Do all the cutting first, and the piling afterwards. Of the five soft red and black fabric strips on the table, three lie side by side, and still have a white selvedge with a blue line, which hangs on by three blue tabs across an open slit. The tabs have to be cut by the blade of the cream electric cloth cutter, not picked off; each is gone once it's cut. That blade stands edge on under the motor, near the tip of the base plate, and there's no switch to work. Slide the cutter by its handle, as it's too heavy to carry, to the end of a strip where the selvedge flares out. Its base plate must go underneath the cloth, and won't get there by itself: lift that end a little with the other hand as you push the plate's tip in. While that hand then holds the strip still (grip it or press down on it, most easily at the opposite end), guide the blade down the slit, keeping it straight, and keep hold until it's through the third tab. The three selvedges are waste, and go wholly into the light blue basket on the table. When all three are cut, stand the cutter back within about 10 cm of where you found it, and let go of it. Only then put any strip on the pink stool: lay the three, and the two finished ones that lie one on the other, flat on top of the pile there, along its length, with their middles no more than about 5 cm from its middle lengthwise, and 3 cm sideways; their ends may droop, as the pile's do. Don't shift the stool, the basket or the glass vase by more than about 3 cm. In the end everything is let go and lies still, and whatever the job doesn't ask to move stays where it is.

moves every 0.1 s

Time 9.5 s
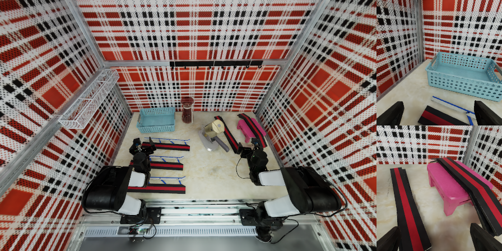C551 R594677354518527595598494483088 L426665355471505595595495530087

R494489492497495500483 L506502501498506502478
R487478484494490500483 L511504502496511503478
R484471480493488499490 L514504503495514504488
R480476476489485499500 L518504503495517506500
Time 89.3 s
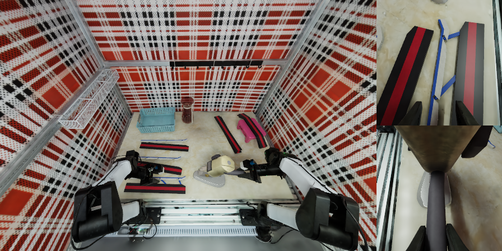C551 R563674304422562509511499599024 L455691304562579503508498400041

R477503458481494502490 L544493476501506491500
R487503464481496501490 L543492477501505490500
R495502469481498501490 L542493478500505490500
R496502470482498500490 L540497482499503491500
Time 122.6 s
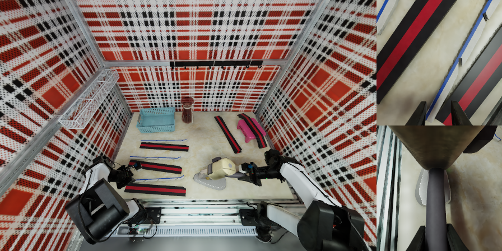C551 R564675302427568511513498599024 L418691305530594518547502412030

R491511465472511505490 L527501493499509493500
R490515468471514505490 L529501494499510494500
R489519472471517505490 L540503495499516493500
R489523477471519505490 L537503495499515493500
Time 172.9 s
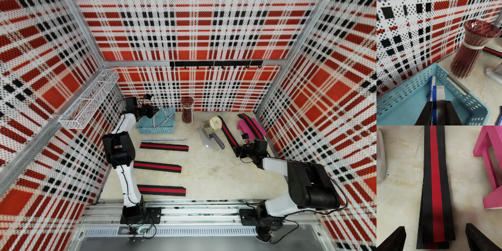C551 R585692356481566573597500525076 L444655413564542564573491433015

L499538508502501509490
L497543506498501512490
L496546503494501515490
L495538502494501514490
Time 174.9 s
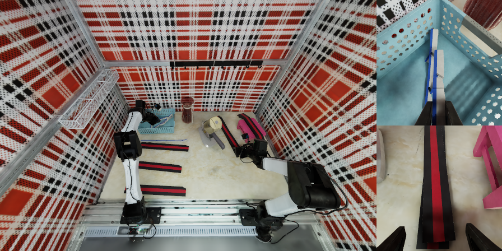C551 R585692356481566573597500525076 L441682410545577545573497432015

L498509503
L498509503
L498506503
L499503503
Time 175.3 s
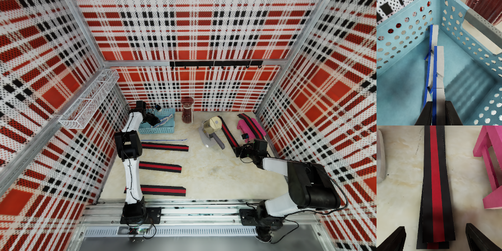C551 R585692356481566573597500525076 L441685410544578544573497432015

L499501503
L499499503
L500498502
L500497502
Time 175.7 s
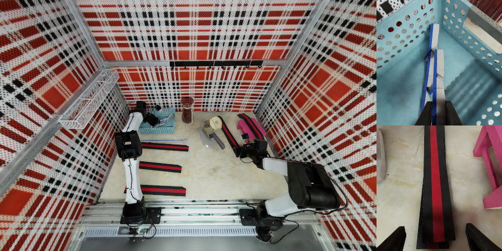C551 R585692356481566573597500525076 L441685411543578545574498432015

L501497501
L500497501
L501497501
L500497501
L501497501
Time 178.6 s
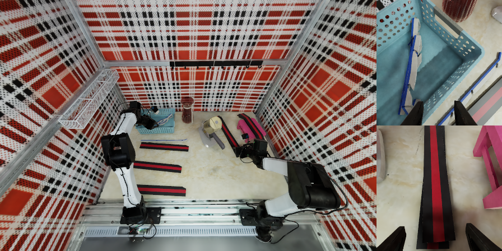C551 R585692356481566573597500525076 L440672391545580540572494431037

L499496477506507502500
L501501476506513502500
L502503473504513502500
L504503476505517502500
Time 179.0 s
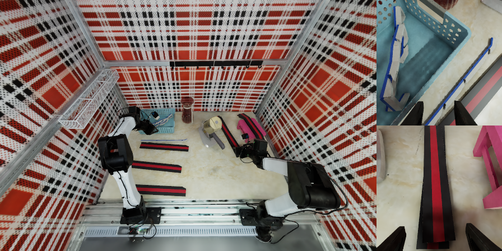C551 R585692356481566573597500525076 L441677383548580536565494424037

L507504480505521502500
L509509481504525502500
L511517481501526502500
L511524484499527502500
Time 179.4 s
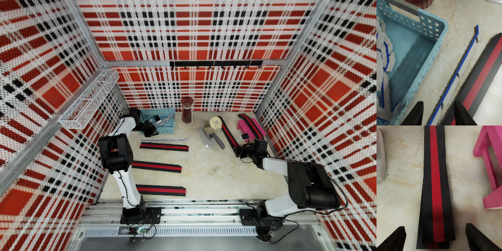C551 R585692356481566573597500525076 L443679380554580528546500411037

L511529485498528502500
L509520486498520501500
L510516485498519501500
L511512486498518501500
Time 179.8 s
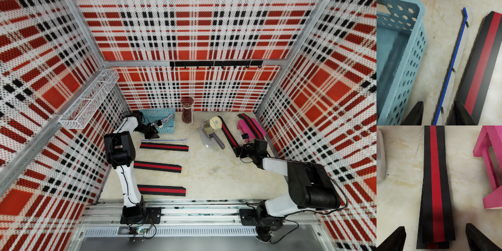C551 R585692356481566573597500525076 L444686378556581516527501404037

L511513488498518500500
L508513488497513500500
L506513486496511500500
L506510487496510500500
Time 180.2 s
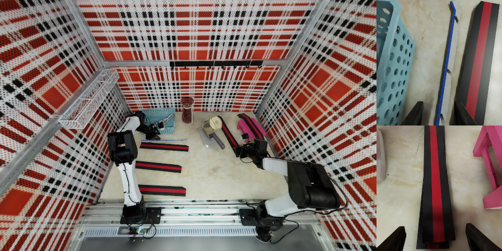C551 R585692356481566573597500525076 L446690377557582509514501401037

L506509489497510500500
L507510489496510500500
L506511487496510501500
L505511488495510501500
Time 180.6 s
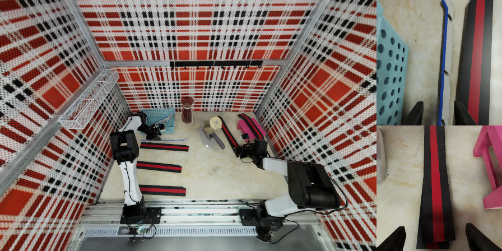C551 R585692356481566573597500525076 L447692377558582504505502400037

L504509488495507501500
L502506489495504501500
L501505488495502501500
L501504489495501501500
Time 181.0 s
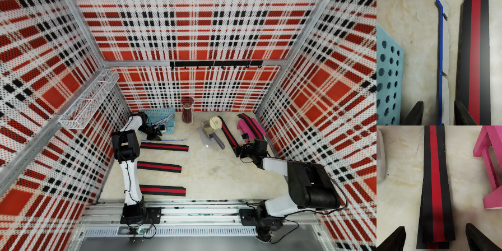C551 R585692356481566573597500525076 L448693377558581502500502400037

L501504489495501501500
L501504489495501501500
L501504490496501501500
L500503492497500501500
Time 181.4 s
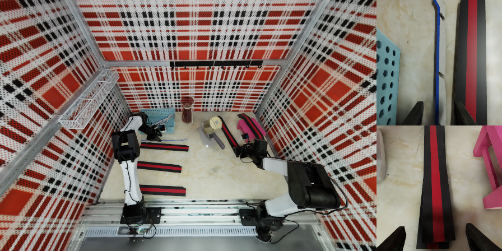C551 R585692356481566573597500525076 L448693375558582500500500400037

L500503494
L500501497
hold
L500497501
L500497501
L500497501
L500497501
L500497501
L500497501
L500497502
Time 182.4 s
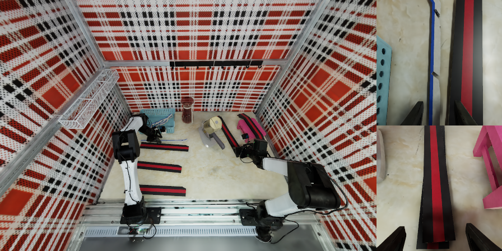C551 R585692356481566573597500525076 L448695373557582497500497400037

L500497502
L500496502
L500496502
L500497502
L500497502
L500497502
L500498501
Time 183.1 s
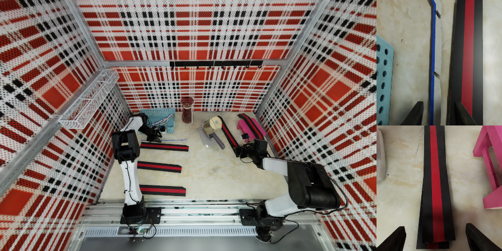C551 R585692356481566573597500525076 L448694374557582498500498400037

hold
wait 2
L500504501505501500494
L500507502510501500494
L500511503509501500500
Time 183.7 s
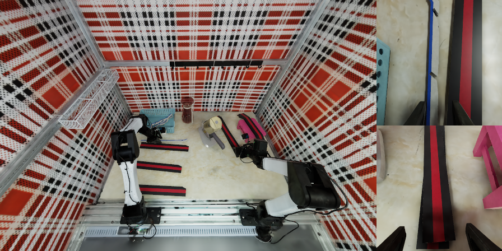C551 R585692356481566573597500525076 L448696372557582500500500400032

L499512507508501500500
L499512510506501500500
L499513506503501499500
L500512504
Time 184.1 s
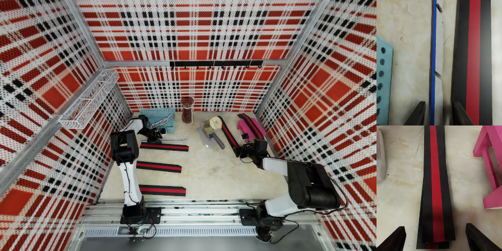C551 R585692356481566573597500525076 L448697374556583505500506400032

L500511501
L500511500
L500511500
L500511501
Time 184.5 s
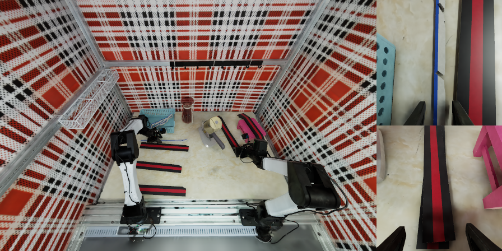C551 R585692356481566573597500525076 L448697375556583506500508400032

L500511502
L500511504
L500511505
L501512505
L501515502497501498500
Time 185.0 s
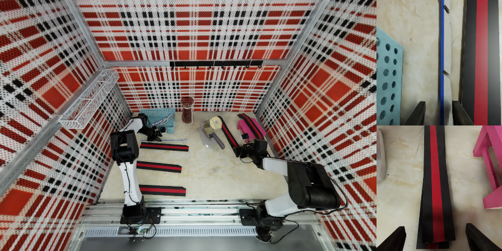C551 R585692356481566573597500525076 L447696377556583508500510401032

L501517499496501498500
L502517497496501498500
L502516497496501498500
L502516497496501498500
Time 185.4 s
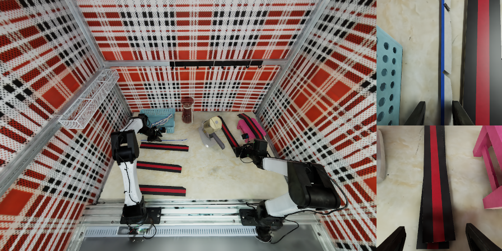C551 R585692356481566573597500525076 L447697377556582507500509400032

L502513498497501498500
L501507499
hold
hold
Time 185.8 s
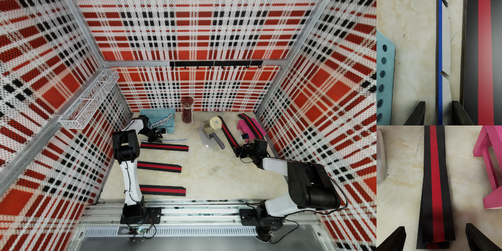C551 R585692356481566573597500525076 L448700377557582505499507400032

hold
hold
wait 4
L500501499500500500468
L500502498500500501468
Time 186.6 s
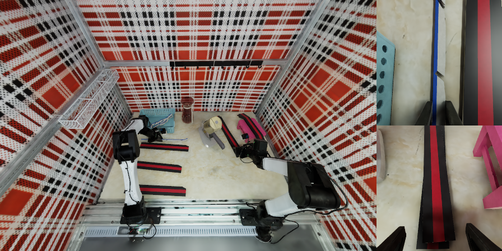C551 R585692356481566573597500525076 L448700377557582505499507400015

L500502498500500501486
L500502498500500501486
L499488498499500500486
L499473497
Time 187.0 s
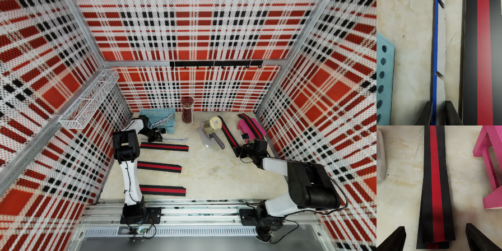C551 R585692356481566573597500525076 L448699376558582504499506400015

L500452494498499500490
L501434491498498501490
L501420486497496501490
L500409483497495501490
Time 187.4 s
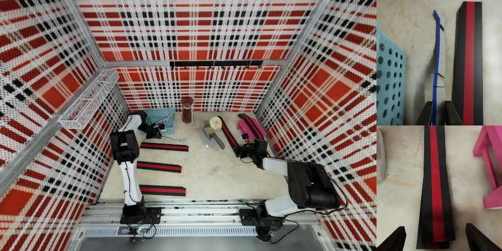C551 R585692356481566573597500525076 L448685376558582503500504400015

L500430484497496501490
L500434481498495500490
L501435477498494500490
L501427480501491494490
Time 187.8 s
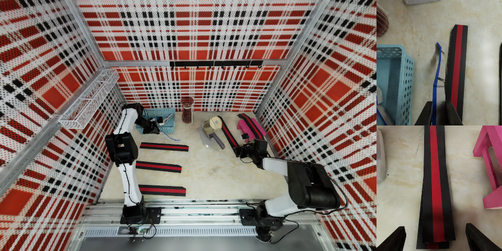C551 R585692356481566573597500525076 L448668373558581504503502400015

L502417484506488488490
L502417487508486482490
L502421489508485479490
L503426493507484477490
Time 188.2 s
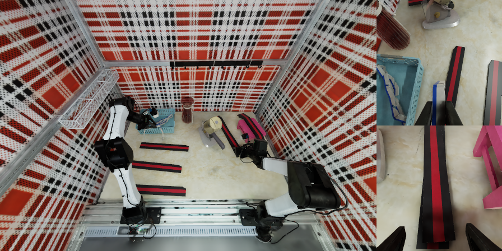C551 R585692356481566573597500525076 L448648370568572516517506402015

L506428494506485475490
L503438509503483476490
L500449524500482476490
L499464523500486483490
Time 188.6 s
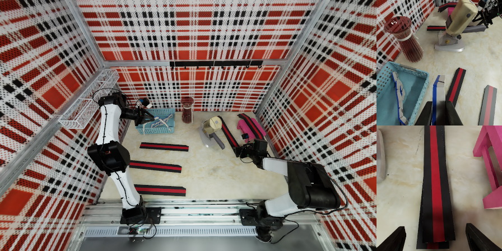C551 R585692356481566573597500525076 L448632372578556529534502406015

L497480532502487486490
L494494539503487489490
L490498548505485490490
L491497540505488493490
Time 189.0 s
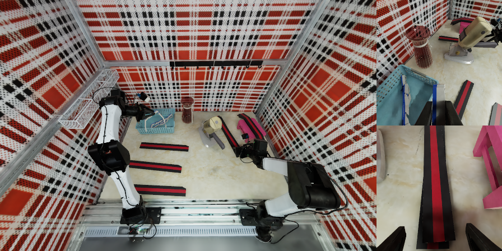C551 R585692356481566573597500525076 L447631382579548539546497411015

L490495543507488493490
L490494546508487493490
L489496552509486492490
L491496542508489494490
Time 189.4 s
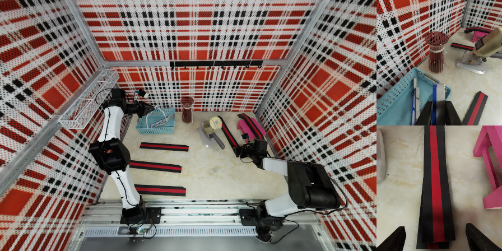C551 R585692356481566573597500525076 L444632393576541550556496417015

L490495544509488495490
L489493547509486495490
L487494553510484495490
L490495544509487496490
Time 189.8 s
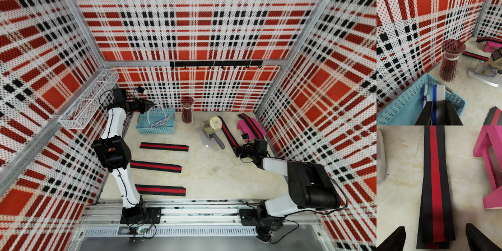C551 R585692356481566573597500525076 L442634405573535559564495424015

L491507537507488499490
L491516532506489501490
L491521531505490502490
L493530525503492504490
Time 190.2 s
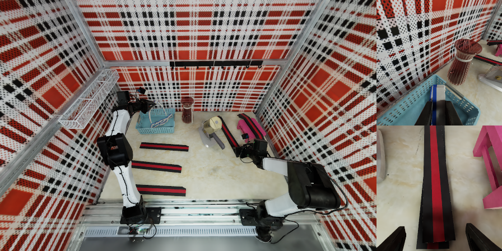C551 R585692356481566573597500525076 L441641412569534564570493429015

L494536517502494505490
L495538511502495507490
L496524510504496506490
L495524510504497508490
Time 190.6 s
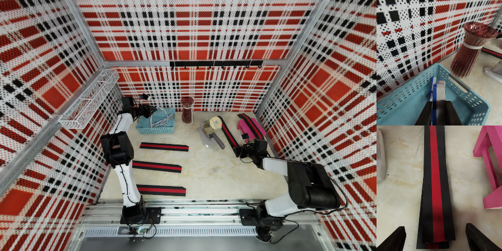C551 R585692356481566573597500525076 L440654413567539563571490431015

L495528509503497510490
L496536508501498511490
L495544505496498514490
L493548503492498516490
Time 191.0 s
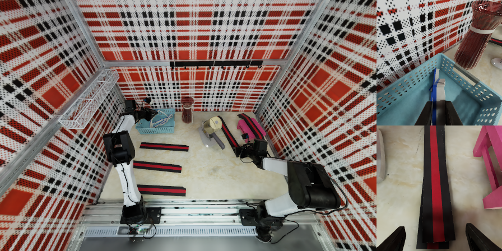C551 R585692356481566573597500525076 L440665413564546562572493431015

L493540501491498515490
L492530500491499516490
L491522500492499516490
L491518500492499516490
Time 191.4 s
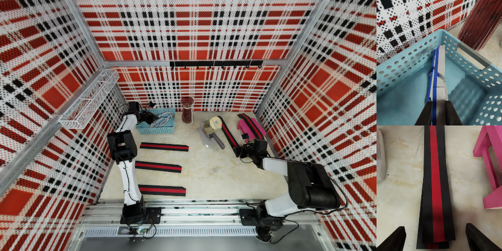C551 R585692356481566573597500525076 L439675412558560554572493431015

L491515500495498513490
L490516499494498513490
L489518499494498512490
L489519499493497511490
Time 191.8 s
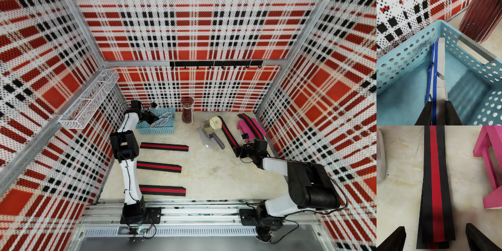C551 R585692356481566573597500525076 L440678412554567551571496430015

L489520498493497510490
L488520497493497510490
L488520497492497510490
L489519497493497510490
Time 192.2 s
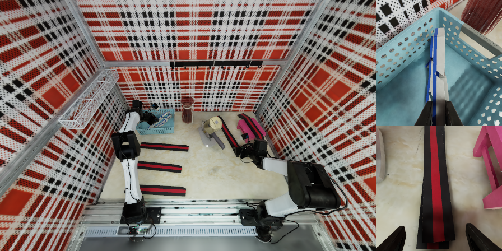C551 R585692356481566573597500525076 L439681411551573547571496429015

L490515498494497508490
L490512498496496507490
L490510499497496506490
L491510499497497505490
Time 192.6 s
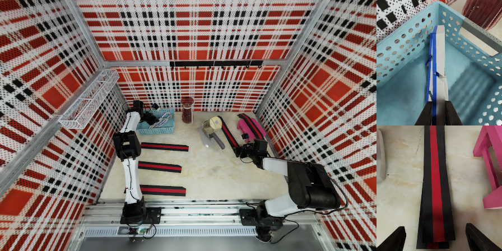C551 R585692356481566573597500525076 L439682411549575545571497429015

L490510499497497505490
L491510499497496505490
L492509500498497504490
L493508500498497503490
